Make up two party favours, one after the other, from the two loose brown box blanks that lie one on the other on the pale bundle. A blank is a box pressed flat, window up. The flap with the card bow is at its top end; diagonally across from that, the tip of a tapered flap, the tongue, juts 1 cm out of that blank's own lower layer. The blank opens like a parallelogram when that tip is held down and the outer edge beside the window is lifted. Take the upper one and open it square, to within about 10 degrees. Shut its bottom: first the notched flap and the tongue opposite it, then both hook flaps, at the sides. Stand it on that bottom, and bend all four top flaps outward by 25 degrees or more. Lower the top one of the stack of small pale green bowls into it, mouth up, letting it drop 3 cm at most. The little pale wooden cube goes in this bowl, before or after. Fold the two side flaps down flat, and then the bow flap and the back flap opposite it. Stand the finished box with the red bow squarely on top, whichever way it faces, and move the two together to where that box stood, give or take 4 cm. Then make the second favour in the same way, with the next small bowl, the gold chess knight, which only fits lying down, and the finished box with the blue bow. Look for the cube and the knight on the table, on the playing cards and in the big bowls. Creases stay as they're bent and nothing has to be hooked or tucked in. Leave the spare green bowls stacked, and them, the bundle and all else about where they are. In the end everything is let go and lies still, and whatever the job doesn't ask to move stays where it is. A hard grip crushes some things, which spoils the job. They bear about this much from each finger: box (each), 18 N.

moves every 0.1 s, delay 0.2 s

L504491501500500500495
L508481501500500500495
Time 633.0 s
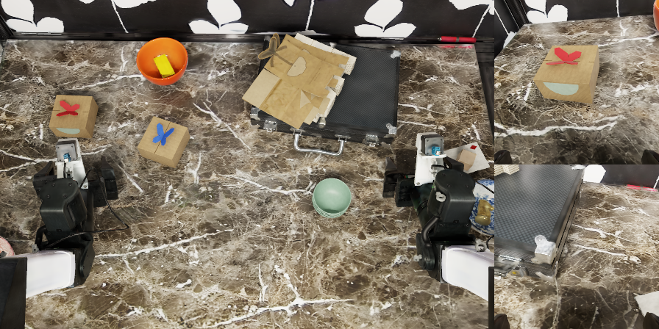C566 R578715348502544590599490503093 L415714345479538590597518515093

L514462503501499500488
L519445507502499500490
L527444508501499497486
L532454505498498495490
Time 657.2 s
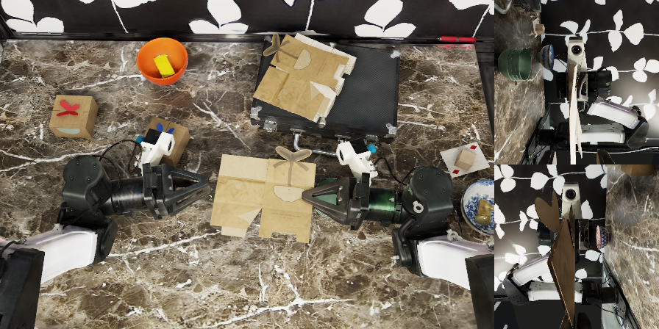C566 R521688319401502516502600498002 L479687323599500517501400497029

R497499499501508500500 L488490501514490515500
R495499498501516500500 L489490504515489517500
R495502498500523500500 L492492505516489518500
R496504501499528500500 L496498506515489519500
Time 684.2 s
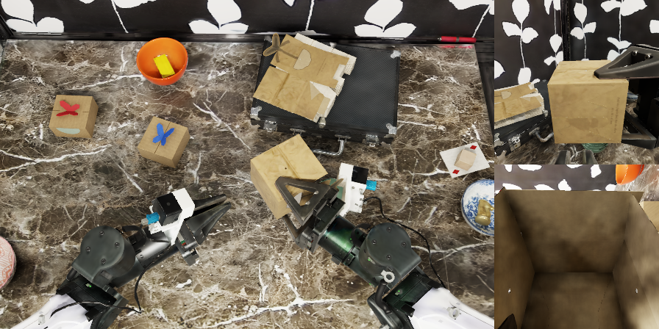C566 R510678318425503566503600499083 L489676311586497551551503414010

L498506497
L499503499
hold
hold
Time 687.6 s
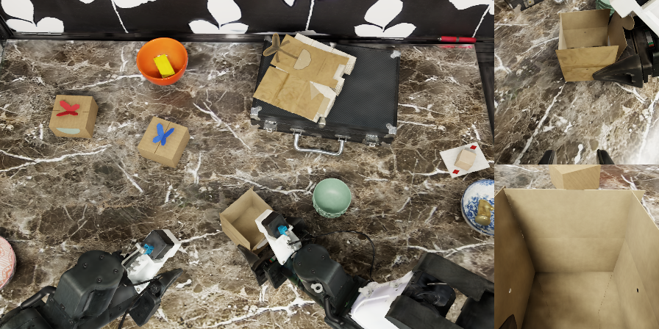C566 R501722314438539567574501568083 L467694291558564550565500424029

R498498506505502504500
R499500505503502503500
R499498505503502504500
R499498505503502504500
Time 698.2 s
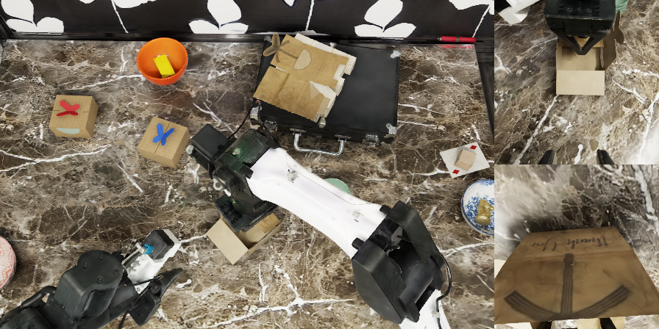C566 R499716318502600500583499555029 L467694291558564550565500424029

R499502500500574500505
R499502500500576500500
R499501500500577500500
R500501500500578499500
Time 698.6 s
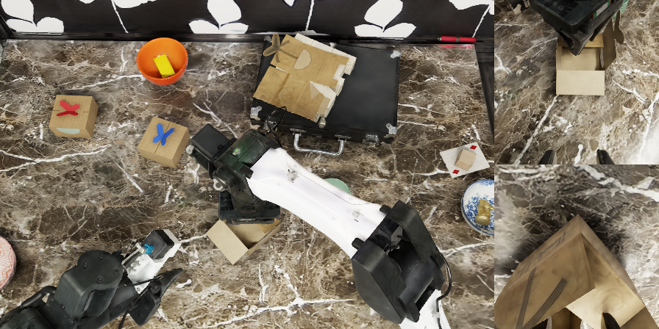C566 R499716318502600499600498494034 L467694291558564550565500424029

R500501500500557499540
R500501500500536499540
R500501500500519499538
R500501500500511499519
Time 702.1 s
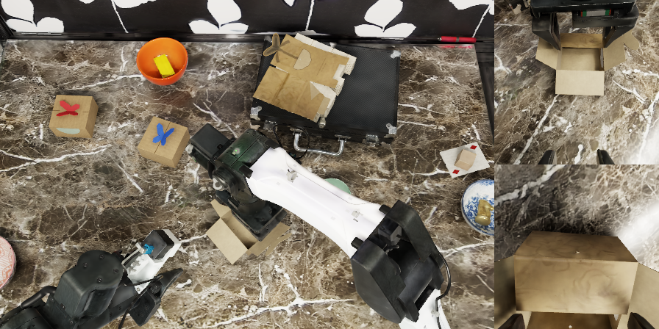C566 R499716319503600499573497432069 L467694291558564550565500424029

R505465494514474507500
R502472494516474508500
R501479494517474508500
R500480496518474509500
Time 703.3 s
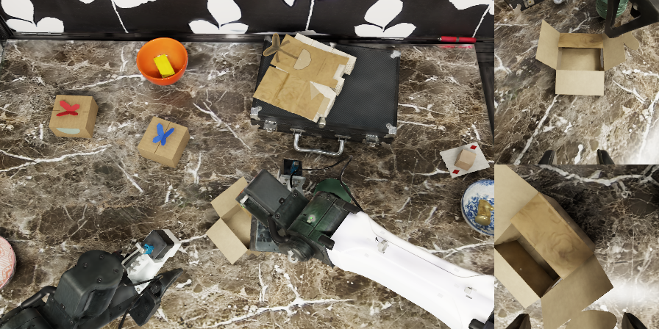C566 R510707308484594529599517500063 L467694291558564550565500424029

R492484500525477510506
R492485500525477510506
R491486500526478510510
R491488501527479510507
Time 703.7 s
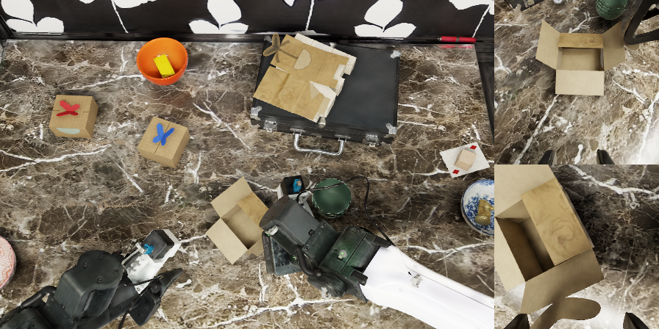C566 R514708305474588540595516526067 L467694291558564550565500424029

R490490500528480510512
R489490501529480510508
R487490503529482511510
R486489505528484512507
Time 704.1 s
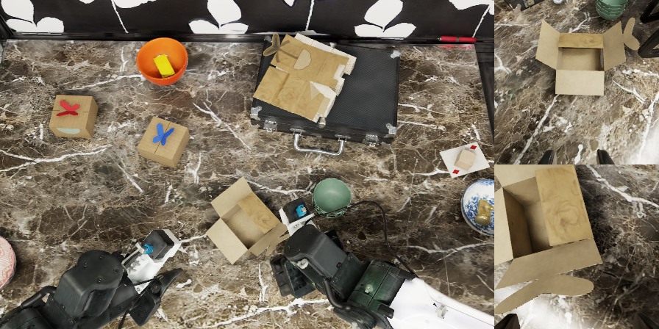C566 R517713301465580549587509548081 L467694291558564550565500424029

R483487507526487514507
R481485508524489515500
R479482509520492516500
R478482510518494516500
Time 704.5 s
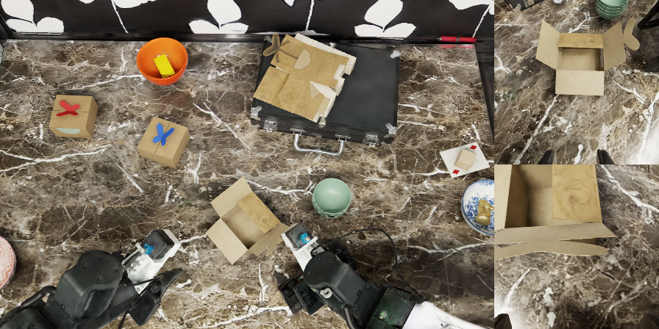C566 R519720299457570557579499561091 L467694291558564550565500424029

R479482510515496516500
R480482509513497516500
R481480508512497516500
R481479508511498516500
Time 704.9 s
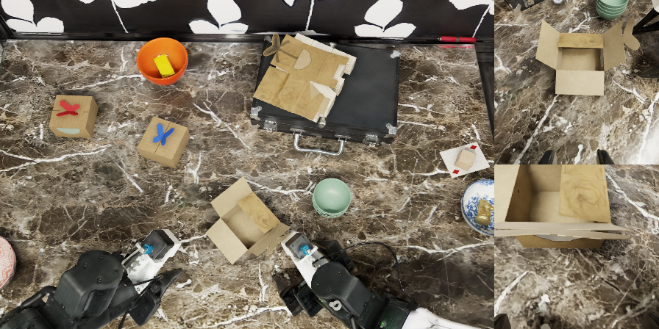C566 R518724300451562562576495565092 L467694291558564550565500424029

R482480507510498515500
R483480507509498514500
R484480506509498514500
R485480506509498513500
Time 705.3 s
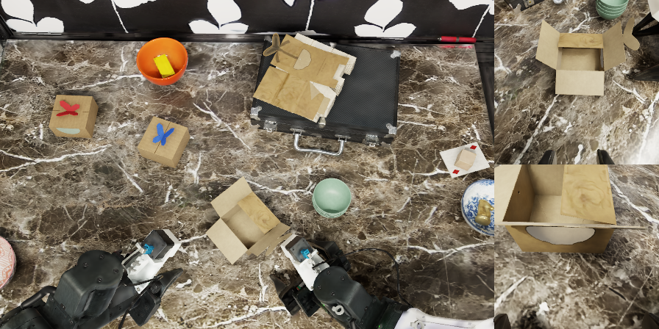C566 R517726301448557564575495565092 L467694291558564550565500424029

R486481505508499513500
R486480505508499513500
R486479505507499512500
R487478504507498512500
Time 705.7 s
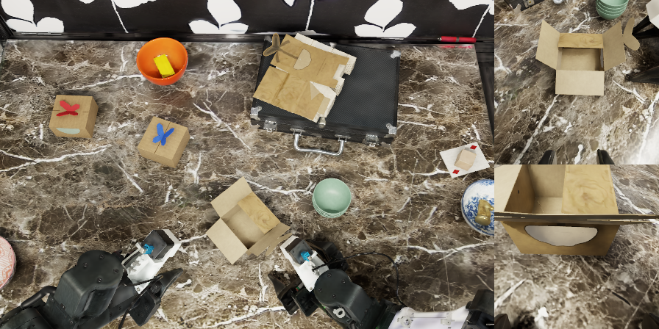C566 R516728302447554566575495566092 L467694291558564550565500424029

R487476503506498511500
R488478502505498510500
R489480502504498509500
R489480502504498509500
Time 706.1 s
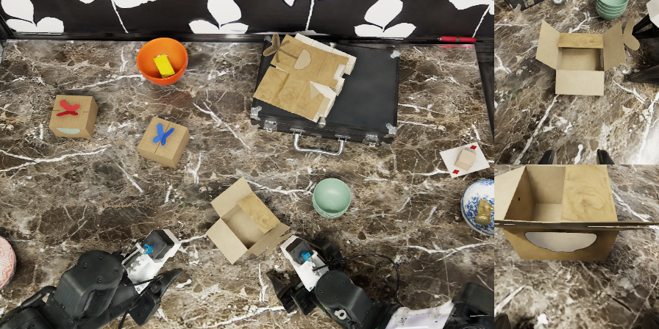C566 R515728303446551567576495565092 L467694291558564550565500424029

R490481501504498508500
R492485500503498507500
R494490499502498505500
R497496499
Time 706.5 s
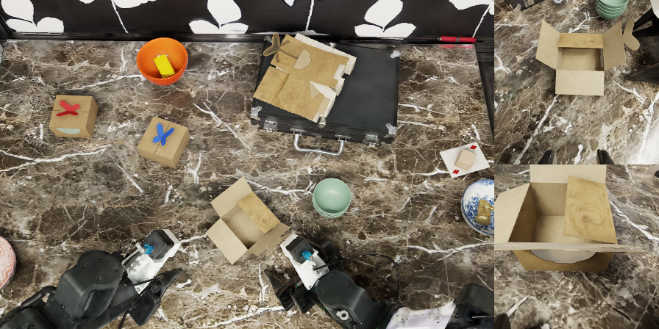C566 R514724303443546568576497565092 L467694291558564550565500424029

hold
R500502499
R501502499
R501502500
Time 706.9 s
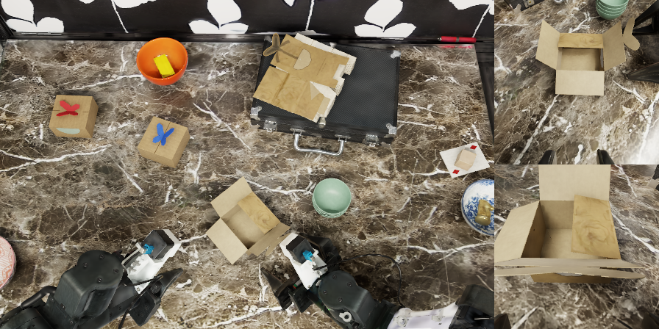C566 R512722303441543568575498566092 L467694291558564550565500424029

R501502500
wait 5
R499502502 L507505507498501500500
R498503503 L514509515497501500500
R495503505501501500500 L522514523495502500489
R493501508 L528513529495502499489
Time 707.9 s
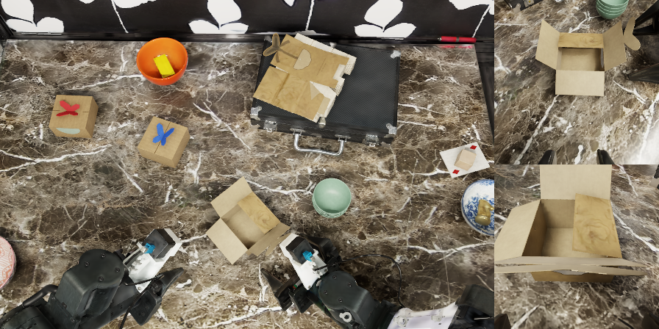C566 R513723303441543568575498567092 L468695292558565549565500424029

R491497510502501502500 L530507531497502496493
R489493512503501504500 L532502533498503495491
R488492512504501504500 L533502533498503494491
R489495511504500504500 L532501533498503494495
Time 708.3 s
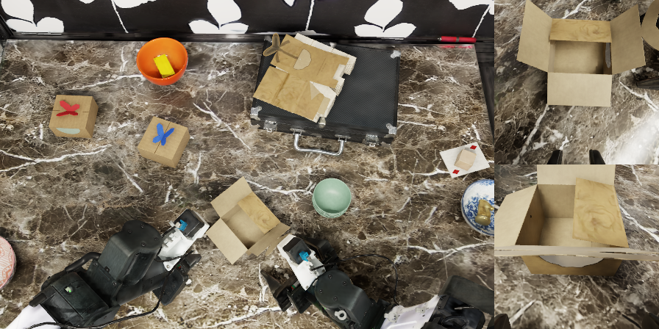C566 R512726304441545567574498567092 L475704299554574541564496424017

R490495512503501504500 L532505533497503495500
R490493512503501504500 L529506530497502495500
R489492512504501504500 L526505526497502496500
R491493510503501504500 L521503520497502496500
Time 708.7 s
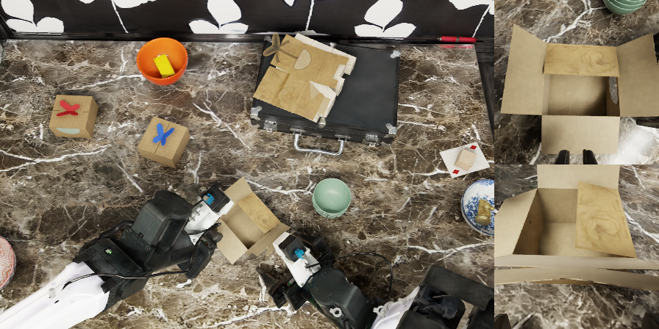C566 R510727305441544568574497567092 L485708309555575536563491423010

R491496511503501503500 L513500513498501496500
R489497513503501504500 L506499506499501497500
R487497516504501504500 L502499501
R487497516504501504500
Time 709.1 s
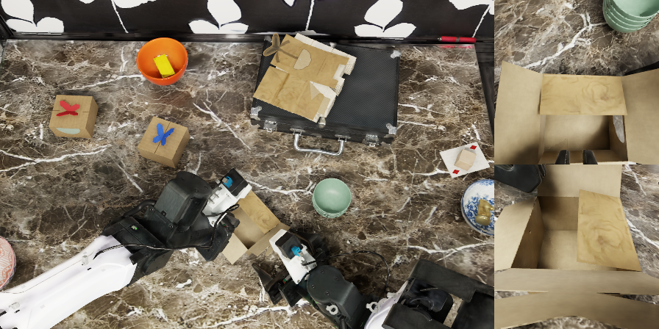C566 R508727307440542568575498567092 L491710315557575534562488422010

R489494514504500504500
R490494513503500504500
R491495512503500504500
R490497511503500503500
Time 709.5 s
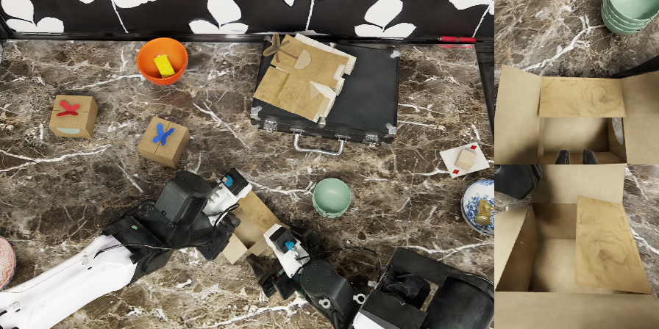C566 R506728310440540570575497566092 L491710315558574534562488422010

R490498511503500503500
R492497510503501503500
R495496508502501502500
R497495506
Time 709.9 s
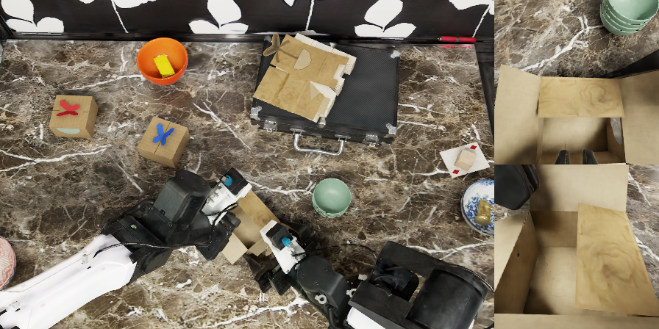C566 R504728312439538570575498566092 L491710315558574533561486422010

R497495506
R497495505
R497495505
R498496504
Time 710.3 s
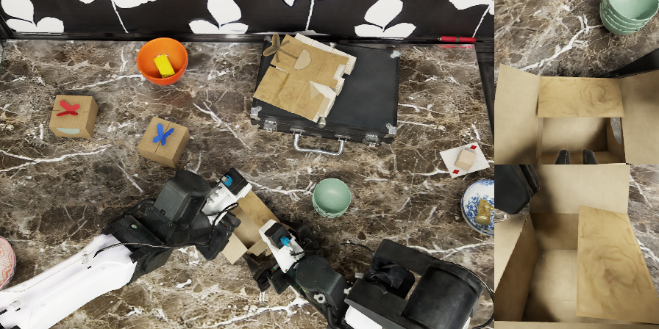C566 R503728313439537570575498566092 L491710315558574533561486422010

R499498503
R500499502
hold
hold
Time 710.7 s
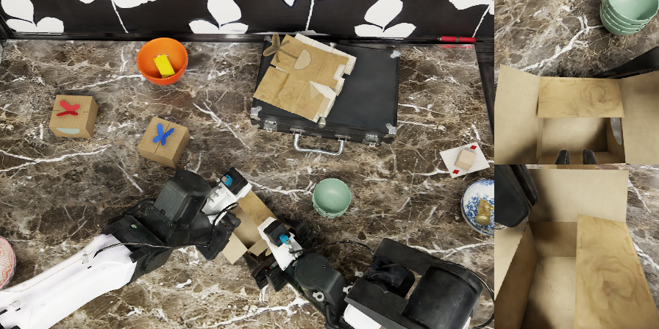C566 R502727314439536571575498566092 L491710315558574533561486422010

hold
R500500500500500500495
R500500500500500500495
R500500500500500500494
R500500500500500500494
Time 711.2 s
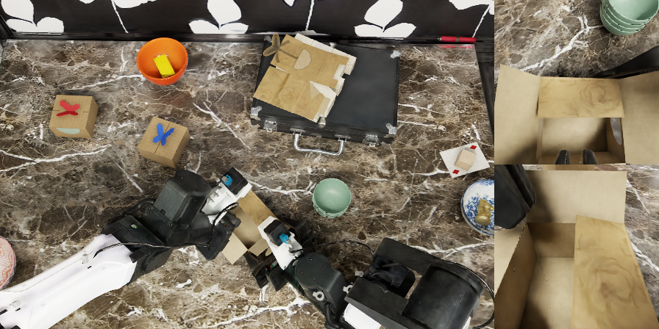C566 R502727314439536571575498566089 L491710315558574533561486422010

R500500500500500500495
hold
hold
hold
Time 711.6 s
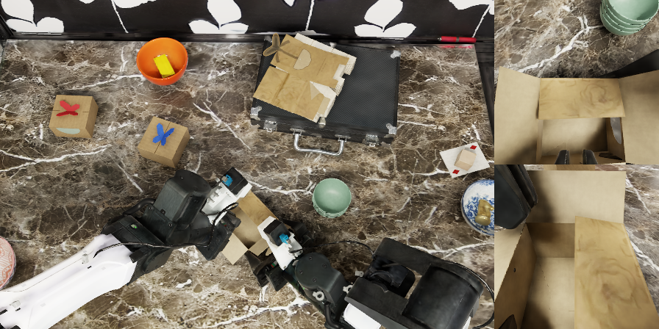C566 R502727314439536571575498566083 L491710315558574533561486422010

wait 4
L501503502
L502506503
L504511506500499500500
L506514507
L507515509501498499500
L508515509
L508514509
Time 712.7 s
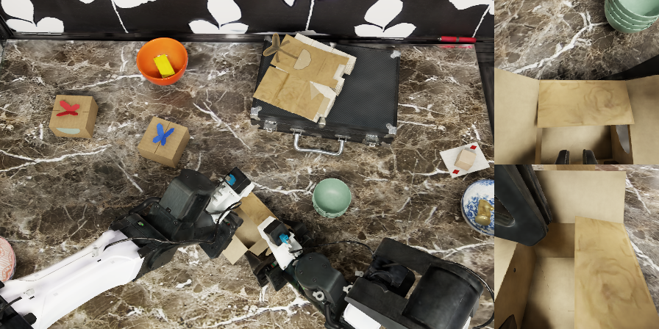C566 R502727314439536571575498566083 L493714317558575532562486423010

L509515509
L507510506
L505504503
L504494503500499499500
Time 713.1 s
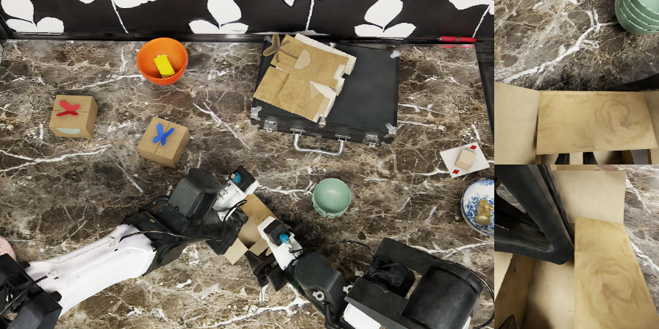C566 R502727314439536571575498566083 L495719319558575533563485424010

L503489502497499499500
L504483503491501499500
L506480502485502499500
L507483502480504501500
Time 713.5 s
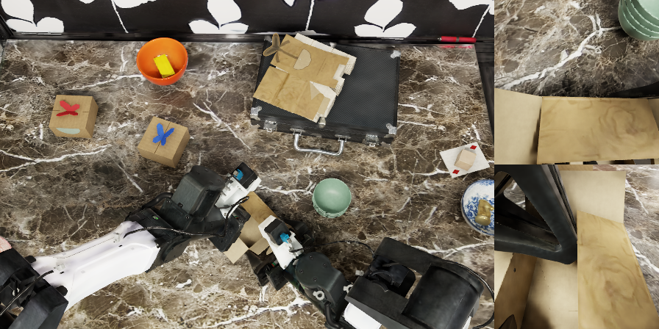C566 R503727314440536571576498565083 L496718321558574533563484424010

L506492498475505504500
L507503493473507508500
L507509490474508510500
L506512488478508511500
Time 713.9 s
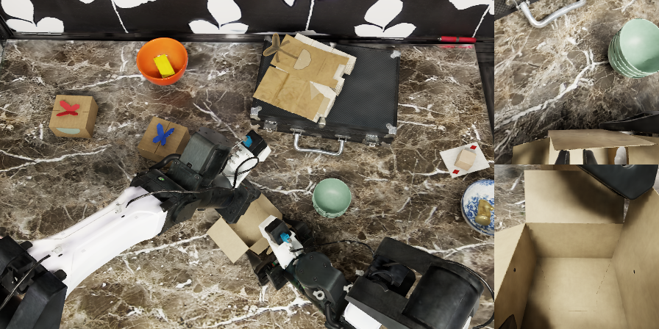C566 R503727315440536571576498565083 L501708329560576523562474426010

L504513487481507511500
L502513486485506510500
L499512483488506508500
L499511484490505506500
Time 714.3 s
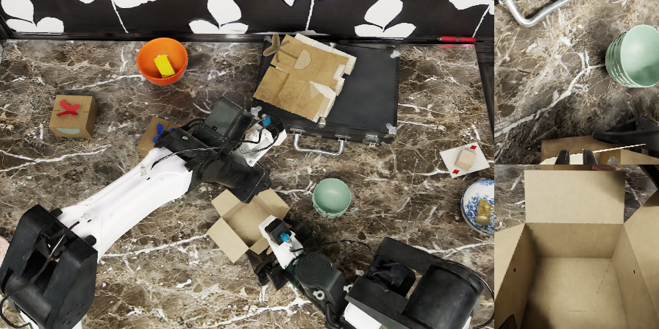C566 R503727315440536571576498565083 L506708333555583509562467428010

L500511486492505505500
L503510490493505505500
L504510491494505504500
L505510491494505504500
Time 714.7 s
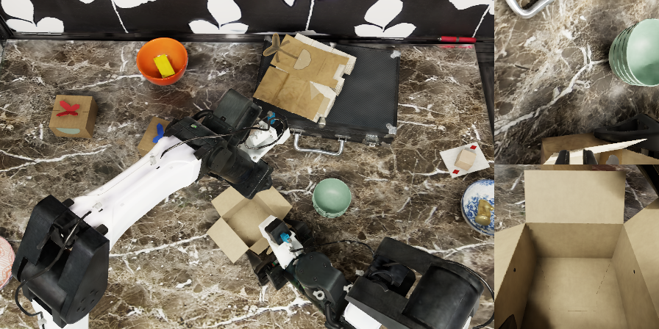C566 R503727315440536571576498565083 L506709333551586504562466429010

L504509489494504504500
L502508487495504503500
L501507486495504503500
L500507486496504503500
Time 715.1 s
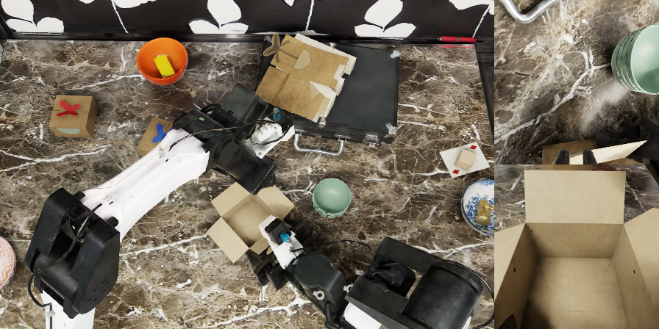C566 R503727315440536571576498565083 L508710335549587502562466429010

L500507487496504502500
L500507487496503502500
L500506489496503502500
L499505491497502502500
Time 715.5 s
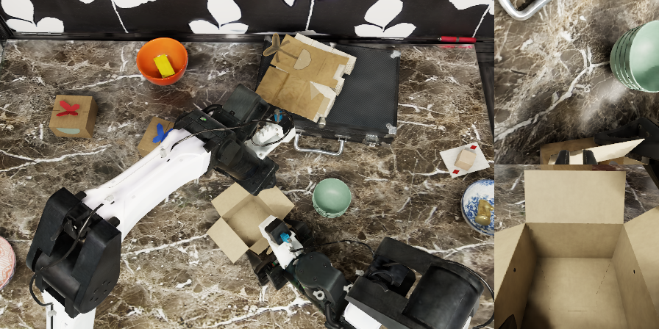C566 R503727315440536571576498565083 L508710334549587500562466429010

L499504494
L499501498
hold
hold
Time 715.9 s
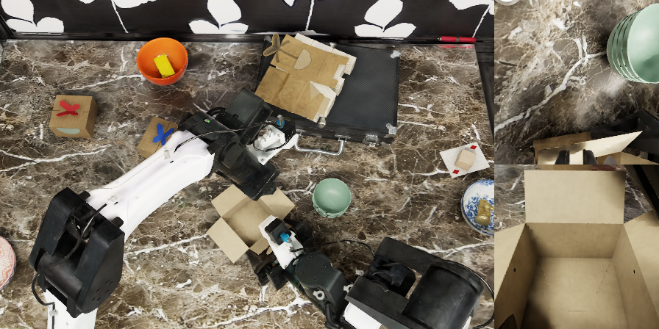C566 R503727315440536571576498565083 L508712331547588497561465429010

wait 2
L496493496504499498500
L491487492508497497500
L482480483515496495500
L478467482522494492500
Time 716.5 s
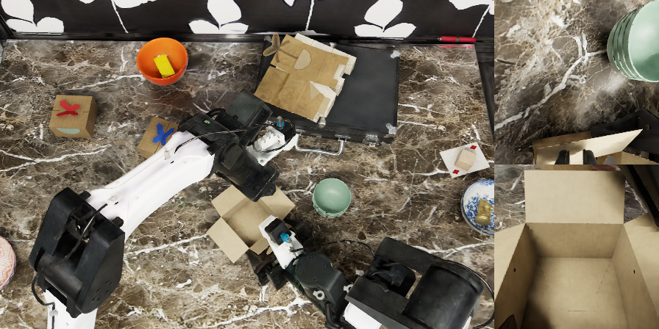C566 R503727315440536571576498565083 L507713330546589496561465429010

L487465494522494491500
L488472498523494491500
L485485498523494492500
L481495491518494495500
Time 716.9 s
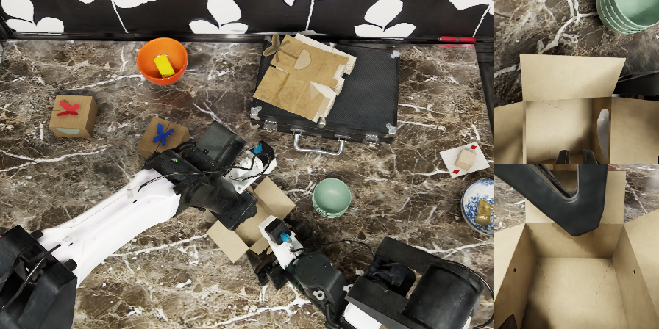C566 R503727315440536571576498565083 L499709320550586507560471426010

L479492490520494494500
L481486493523494492500
L480488492523494492500
L480492492523494492500
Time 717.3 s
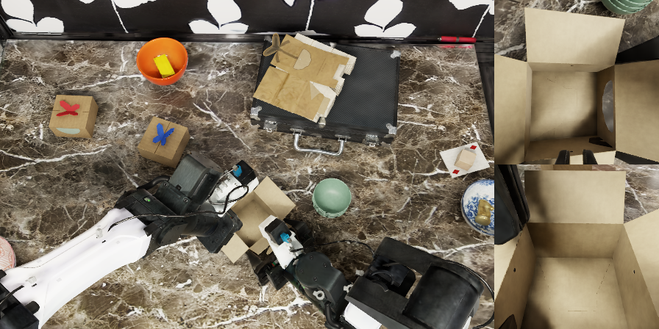C566 R503727315440536571576498565083 L491711313553583519561478424010

L481496493524495492500
L484497496521495493500
L487498498521495493500
L489498501523496492500
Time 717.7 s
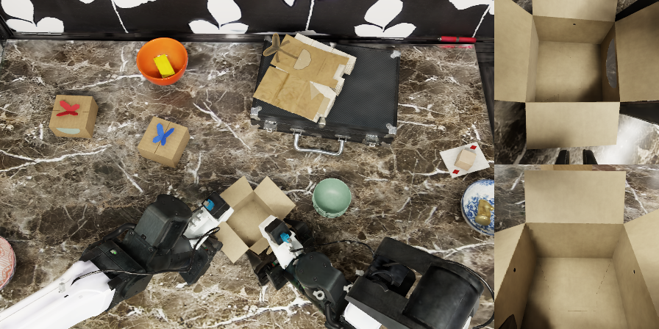C566 R503727315440536571576498565083 L482715304556576532562486423010

L490501501522496492500
L492500504520496493500
L499493511518497492500
L502490514516497492500
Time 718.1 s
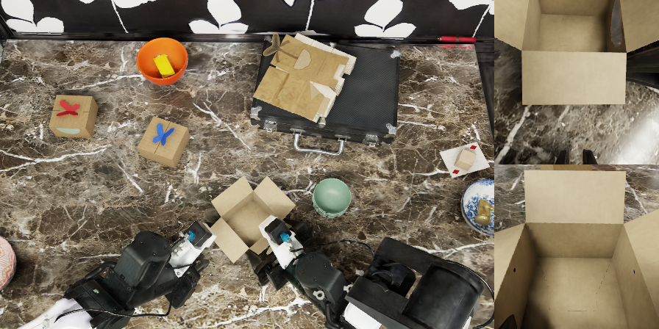C566 R503727315440536571576498565083 L476722298558570541562494422010

L504489515514497493500
L504492514511497494500
L504492514510497495500
L503492513509497495500
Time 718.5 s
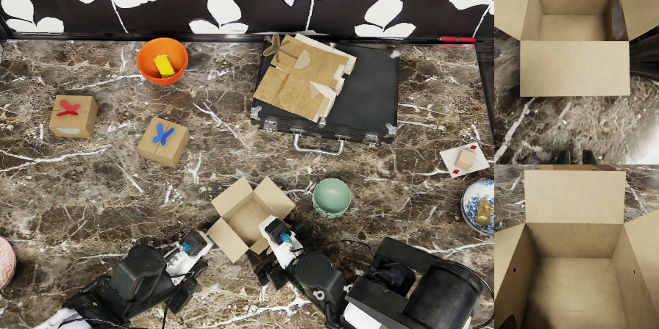C566 R503727315440536571576498565083 L476724298561564546562497422010

L503492512509497495500
L502493511508497496500
L502494510508497496500
L502493510508497496500
